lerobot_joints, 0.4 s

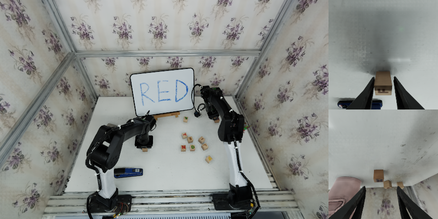R joints 6 148 140 -81 24 -89, 502 -303 68, 10 -39 -92, 99 11 6, 59. L joints -28 109 70 -51 1 -27, 293 151 21, 0 1 -100, 0 -100 -1, 37. Camera -133 50 875, 65 -2 -76, -2 -100 1
{"right_j1.pos": 6.4, "right_j2.pos": 148.2, "right_j3.pos": 140.0, "right_j4.pos": -80.6, "right_j5.pos": 24.3, "right_j6.pos": -88.6, "right_grip.pos": 65, "left_j1.pos": -28.4, "left_j2.pos": 109.2, "left_j3.pos": 69.5, "left_j4.pos": -50.8, "left_j5.pos": 0.5, "left_j6.pos": -27.0, "left_grip.pos": 41}

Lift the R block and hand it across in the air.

{"right_j1.pos": 6.4, "right_j2.pos": 148.2, "right_j3.pos": 140.0, "right_j4.pos": -80.6, "right_j5.pos": 24.3, "right_j6.pos": -88.6, "right_grip.pos": 66, "left_j1.pos": -28.2, "left_j2.pos": 108.4, "left_j3.pos": 69.4, "left_j4.pos": -51.5, "left_j5.pos": 0.8, "left_j6.pos": -26.9, "left_grip.pos": 20}
